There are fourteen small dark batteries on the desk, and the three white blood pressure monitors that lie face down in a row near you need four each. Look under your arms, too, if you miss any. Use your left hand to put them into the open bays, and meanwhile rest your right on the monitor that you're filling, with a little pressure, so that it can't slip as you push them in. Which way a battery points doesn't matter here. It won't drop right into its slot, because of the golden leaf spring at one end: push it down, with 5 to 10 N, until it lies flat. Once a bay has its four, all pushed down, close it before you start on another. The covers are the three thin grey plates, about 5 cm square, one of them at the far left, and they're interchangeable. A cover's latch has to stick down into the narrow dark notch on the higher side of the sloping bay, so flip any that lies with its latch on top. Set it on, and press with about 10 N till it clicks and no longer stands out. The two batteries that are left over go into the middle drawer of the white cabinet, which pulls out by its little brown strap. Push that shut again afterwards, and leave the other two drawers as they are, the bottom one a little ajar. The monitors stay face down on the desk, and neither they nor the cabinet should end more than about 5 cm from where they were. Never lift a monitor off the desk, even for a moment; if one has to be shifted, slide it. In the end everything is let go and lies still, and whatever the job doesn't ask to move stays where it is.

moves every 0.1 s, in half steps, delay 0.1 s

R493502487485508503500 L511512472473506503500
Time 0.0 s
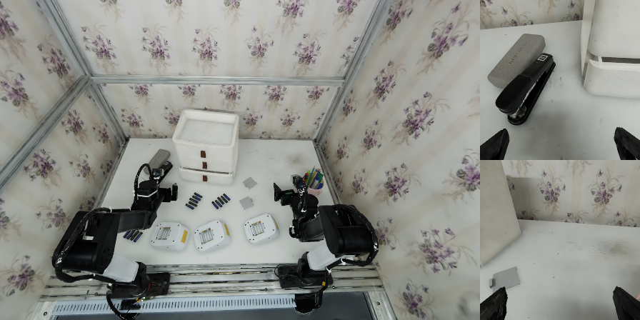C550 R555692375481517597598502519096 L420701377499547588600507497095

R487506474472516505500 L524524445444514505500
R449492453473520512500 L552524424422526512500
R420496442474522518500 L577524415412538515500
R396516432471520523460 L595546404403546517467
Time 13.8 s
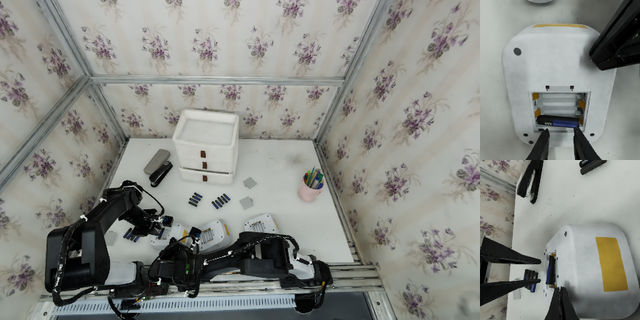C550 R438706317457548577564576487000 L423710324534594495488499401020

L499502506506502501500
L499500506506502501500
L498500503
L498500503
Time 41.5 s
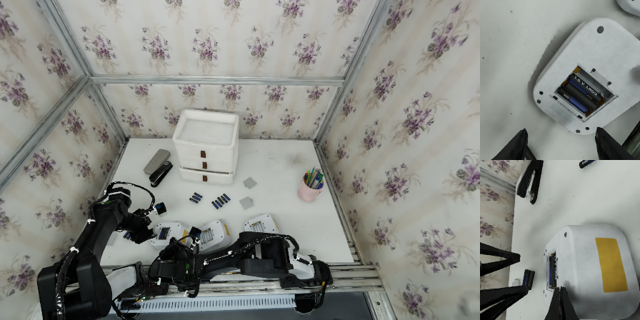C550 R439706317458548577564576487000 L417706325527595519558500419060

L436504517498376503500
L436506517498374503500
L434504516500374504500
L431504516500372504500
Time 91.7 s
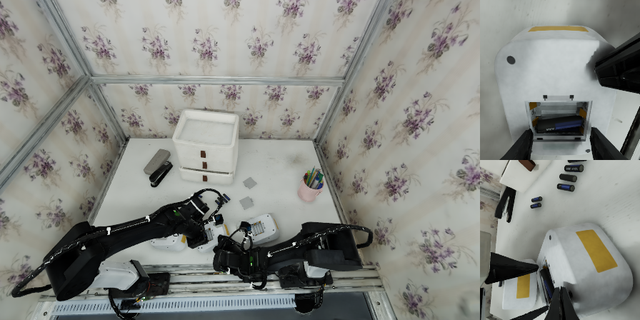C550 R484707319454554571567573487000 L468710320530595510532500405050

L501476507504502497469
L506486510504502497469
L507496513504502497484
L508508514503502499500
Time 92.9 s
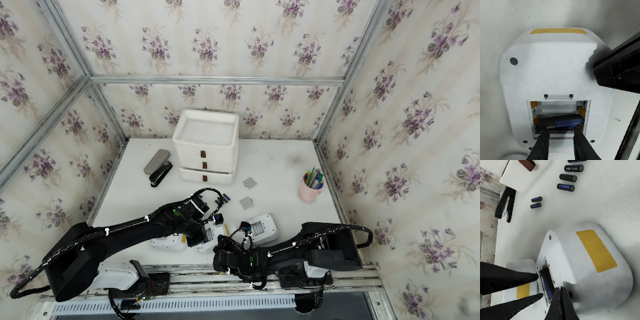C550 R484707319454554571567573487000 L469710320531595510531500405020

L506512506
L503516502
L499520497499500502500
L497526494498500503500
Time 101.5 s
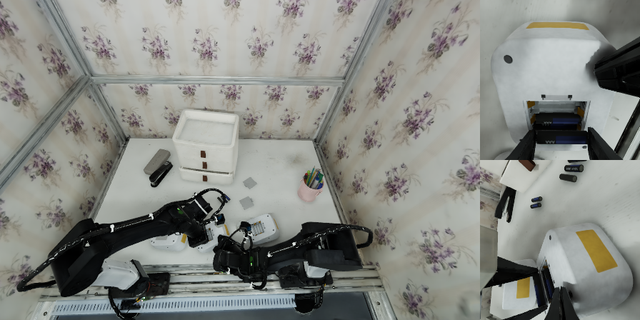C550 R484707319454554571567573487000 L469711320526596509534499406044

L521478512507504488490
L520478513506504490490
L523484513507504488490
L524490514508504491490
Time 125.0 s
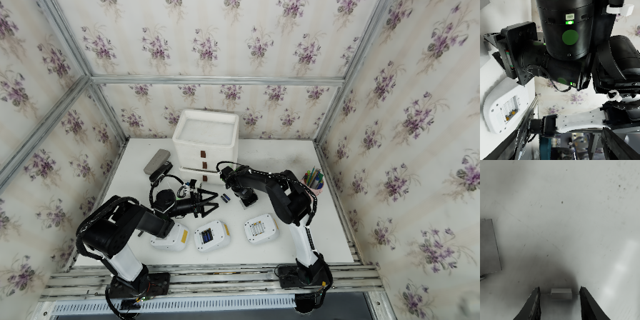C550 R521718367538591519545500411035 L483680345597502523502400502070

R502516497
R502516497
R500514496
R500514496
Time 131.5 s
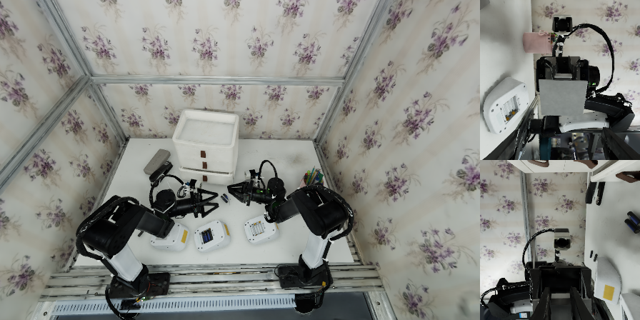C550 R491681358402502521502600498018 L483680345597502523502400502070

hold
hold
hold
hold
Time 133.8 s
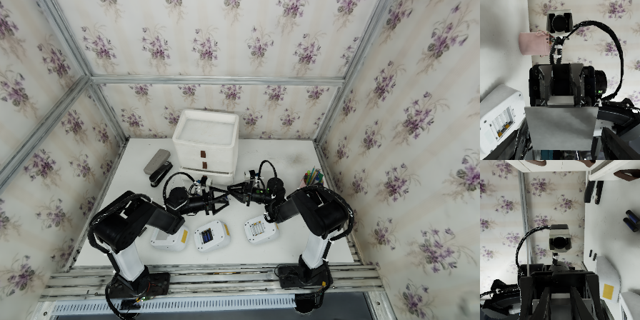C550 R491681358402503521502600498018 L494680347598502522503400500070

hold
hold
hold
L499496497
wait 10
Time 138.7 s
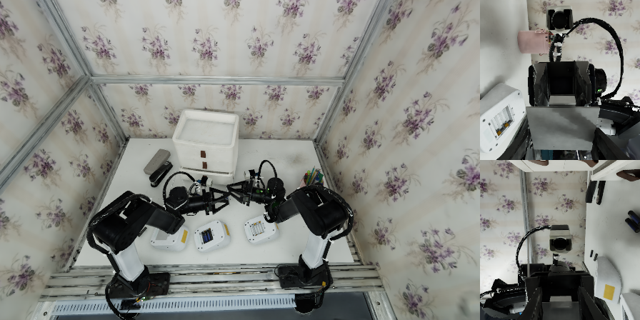C550 R491681358402502521502600498032 L494680347598502521503400499054

hold
R514498503502502501500 L478522483496510511500
R527494508 L456542464492520523500
R552506513497504498500 L443554445497530537500
R570518514490504494500 L442558424506538547500
R594536500488520477500 L453556416517544551500
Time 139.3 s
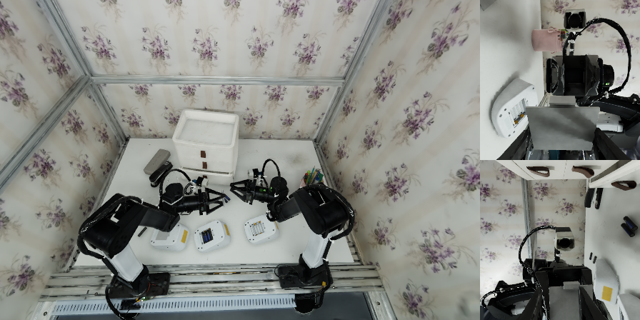C550 R496681361403502524502600497032 L487684346598513517513401499054

R611546486488536461500 L457560417524546555500
R567550450500552443468 L462554424533546555500
R520562431507566426468 L460552425539548556500
R478574408508566420486 L458548428544550557500
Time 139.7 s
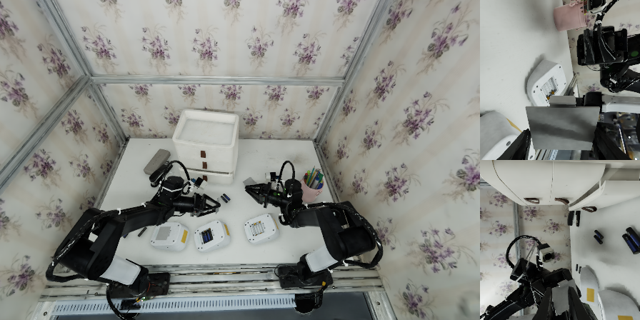C550 R509683357411516542516599496007 L482688340593536504536409479054

R477578407509570418500 L455546433547550559500
R485576416510574421500 L456546436547550559500
R484572411513572424500 L455542441547548559500
R472554411511562435500 L457538442546548558500
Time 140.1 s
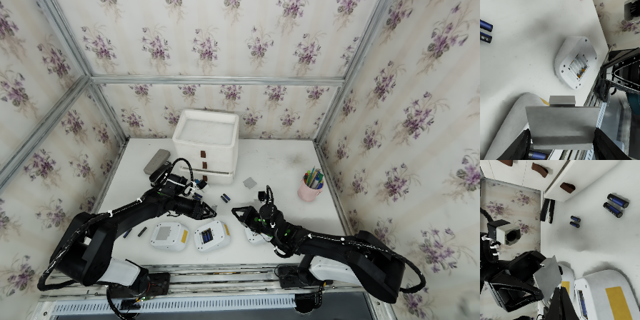C550 R495691336427540555546589498000 L477694335580560498551430449054

R465528423514556451500 L456534448546546558500
R483526456510546466500 L454532451546544558500
R504530481505536480500 L454530456546544558500
R525524505502528488500 L455530458544542557500
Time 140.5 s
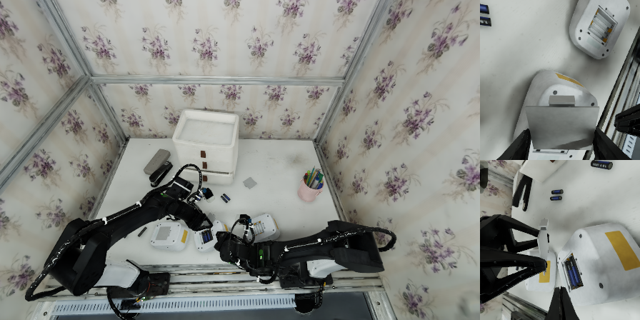C550 R483697319445554564566575493000 L473699329561579500552460424054

R521510507502518492500 L455530458542540556500
R516494509504512497500 L460532461537534548500
R511490509504510497500 L462536461531530543500
R510490506504508497500 L469540465518522533500
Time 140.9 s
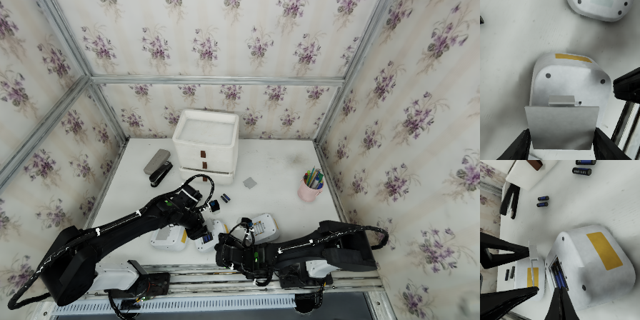C550 R485701319452556567568572488000 L471702325544590508542488410054

R509490505504508497500 L478538469509518525500
R507492504504506497500 L482526479505510516500
R505494503 L485520482500506512500
R503496502 L485518482498504508500
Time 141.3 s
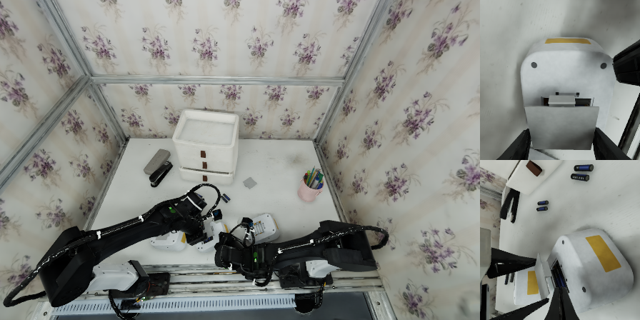C550 R486700320455556570568572487000 L469706322533593513533502406054

L487516481496504507500
L488514480494504506500
L488514480494504506500
L493518484495502504500
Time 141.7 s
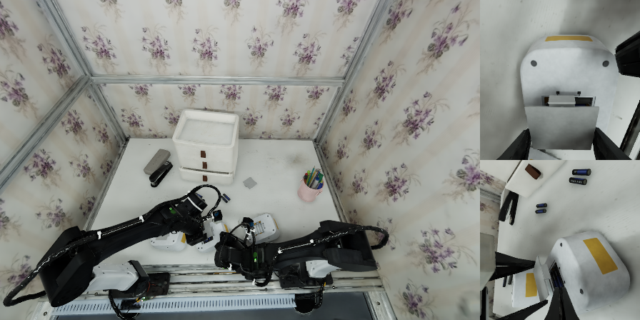C550 R486700320456556570569571487000 L468706322532594514533503406054

L497520489
L499520493
L504516497
L504510500
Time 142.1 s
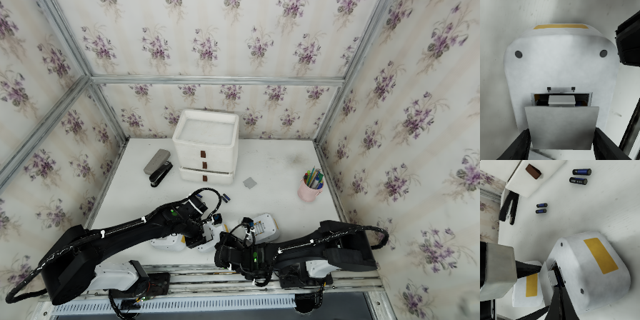C550 R486700320456556570569571487000 L468709320530595512531502405054

L503504502
hold
hold
hold
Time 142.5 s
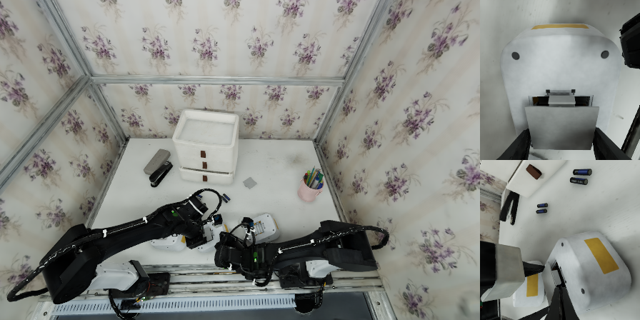C550 R486700320456556570569572487000 L468710320530595512531502405054

hold
R495518497 L500504500
R490536494 L501506498499498497500
R491544495500498500500 L501506498
R498548499 L503506499
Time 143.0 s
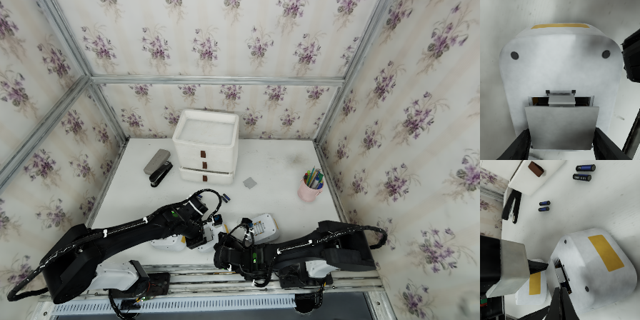C550 R484700319454555570568573487000 L468711320530594512531502405054

R506542501 L505504503
R509542500 L506504501
R512538502 L504504500
R515532502
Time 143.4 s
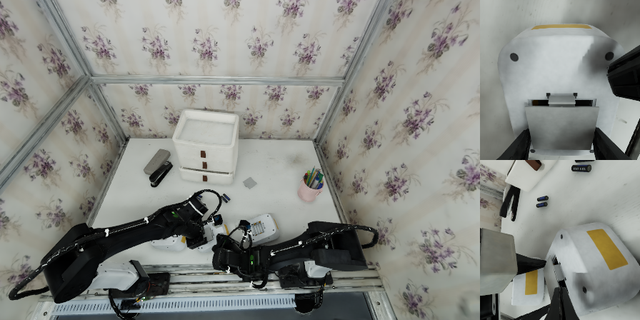C550 R483703319453554570566574488000 L468712321531594513531502405054

R515526502
R515526502501500494500
R517528503499500493500
R518528501500500491500
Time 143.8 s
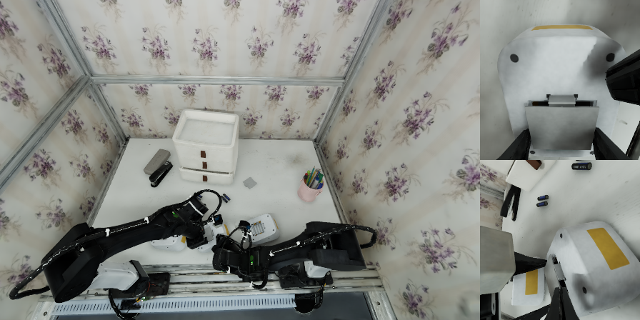C550 R483704319452553570566575488000 L468712321531594513532502405054

R515524502500500491500
R508514502
R504506500
R504504500
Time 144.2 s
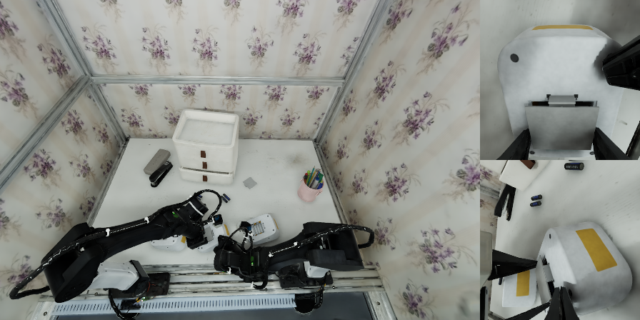C550 R484707319454555570567573488000 L468712321531594513532502405054

R504504500
R504504500
R504504500
R504504500
R504504500
R504504500
R504504500
R504504500
R504504500
R504504500
R504504500
R503504499
R503504499
R504504500
R503504502
R504504500
hold
L499498497497498501500
L498496495495496504500
L498496495496496503500
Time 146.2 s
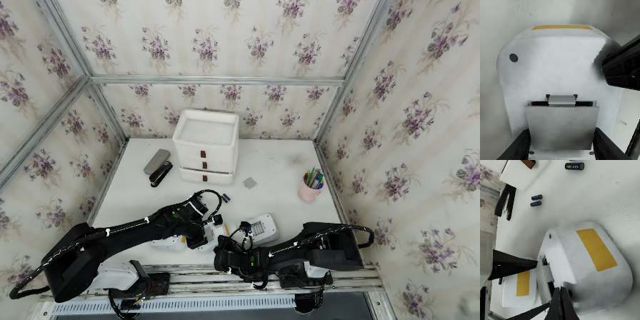C550 R484707319453554570567573488000 L468712321531594513532502405054

L500496496
L501494498
L501494498
L501494498
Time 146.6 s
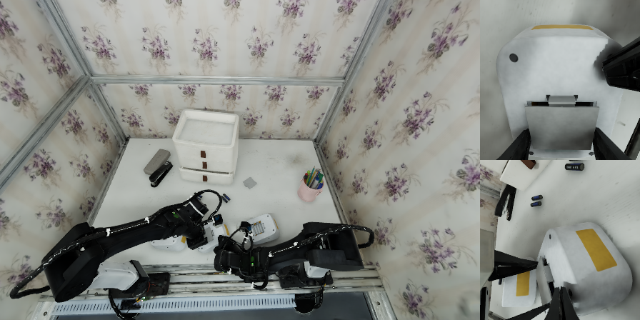C550 R484707319454554570567573488000 L469712320531594512534501406054

L501494498
L501496498
hold
hold
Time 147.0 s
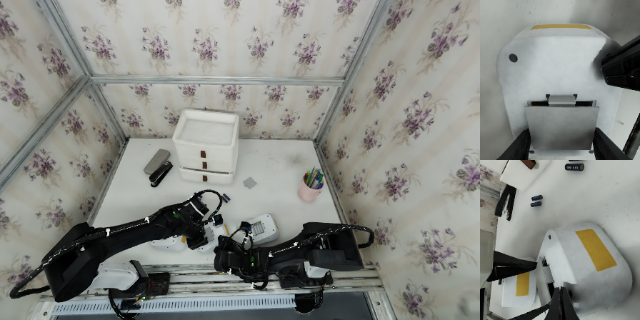C550 R484707319454554570568573488000 L469712320530595512534501406054

hold
hold
hold
L501500503500500500514
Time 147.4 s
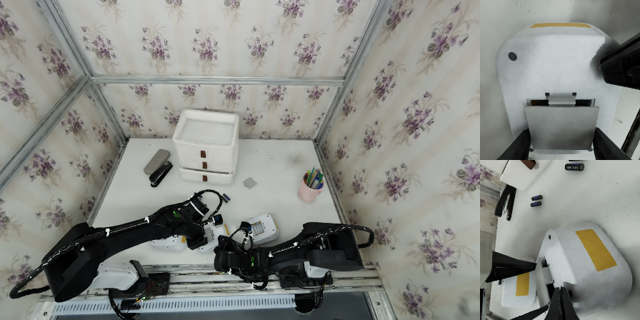C550 R484707319454554570568573488000 L468712320530595511534500406054

L499500502500500500508
L501500503
L503496506
L504496509
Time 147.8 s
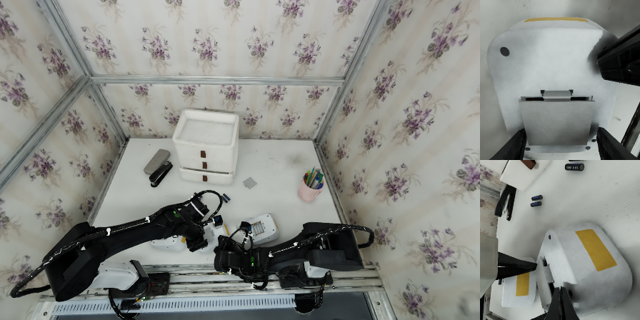C550 R484707319454554570568573488000 L468712319529595510534499406063

L504496509
L504496509
L517460514504502497500
L532426520505504496500
L529432518504504497500
L510464503
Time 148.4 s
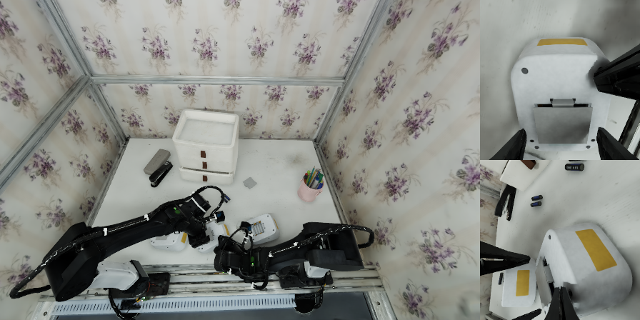C550 R484707319454554570568573488000 L472705322532594513533501406063

L491506488496502507460
L491520491496502507460
L497532494497502505476
L498544495496502507500
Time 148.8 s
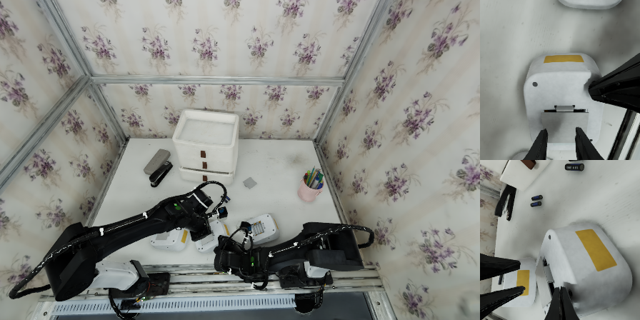C550 R484707319454554570568573488000 L474702323533594513533501405023

L497538494
L496526495
L497512498
L495510497
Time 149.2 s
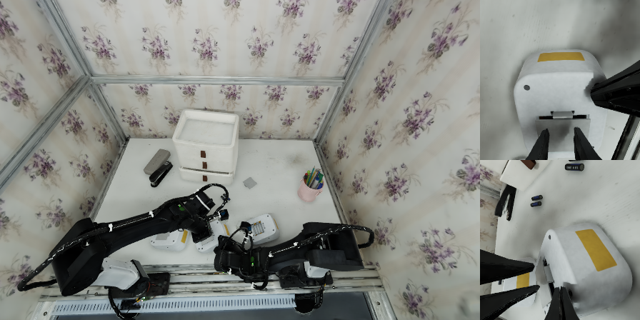C550 R484707319454554570568573488000 L474706322531594511532500405021

L493510496
L493510496
L499510502
L504514505503500499500
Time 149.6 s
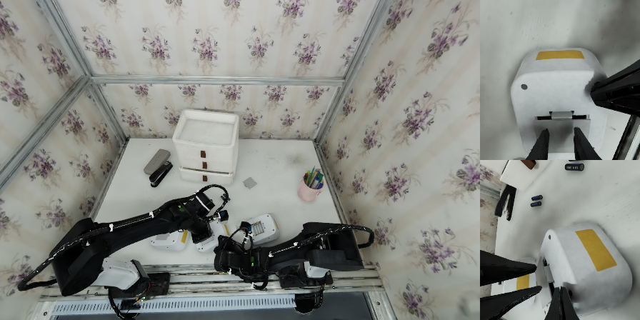C550 R484707319454554570568573488000 L474707322531594511532500405021

L503522502500500500500
L499528497498500503500
L497530494495500504500
L492536489493500508500
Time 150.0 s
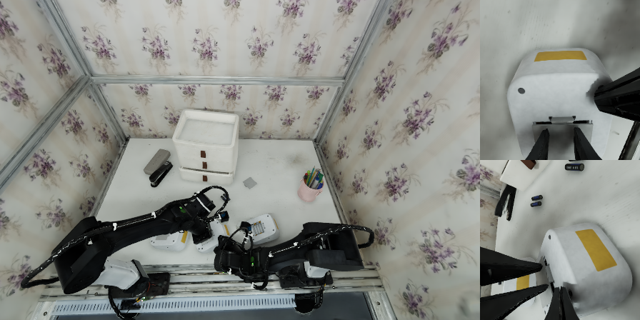C550 R484707319454554570568573488000 L474709322531594511531501405021

L490532490493498508500
L490528490493498508500
L490528490493498508500
L490528490493498508500
L490526490493500508500
L490526490493500508500
L490526490493500508500
L490526490493500508500
L493494492497500501500
L497462496498500495500
L471466491500500496500
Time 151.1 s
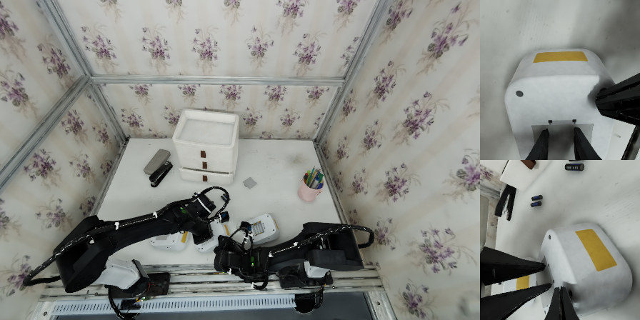C550 R484707319454554570568573488000 L474710322531594511531501405021

L448472487503500495500
L454496488502500497500
L467524486498502503500
L491530488494504506500
